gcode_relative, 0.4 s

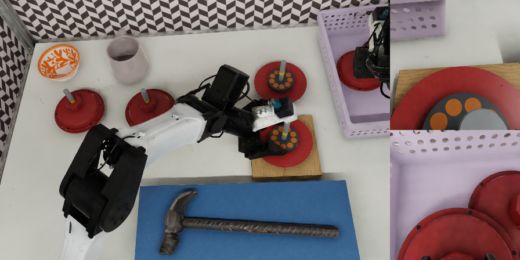R 597 -303 69, 70 4 -71, 5 -100 0, 38. L 395 -95 56, 0 -81 -59, -100 -2 2, 72. Camera -3 -6 847, 46 11 -88, 6 -99 -10

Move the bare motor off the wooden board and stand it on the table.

T1 G91 G1 X-0.4 Y-0.8 Z-0.5 A0.1 B0.1 C0.0 S54.2
T2 G91 G1 X-0.5 Y-0.2 Z0.0 A0.0 B0.0 C0.0 S22.8
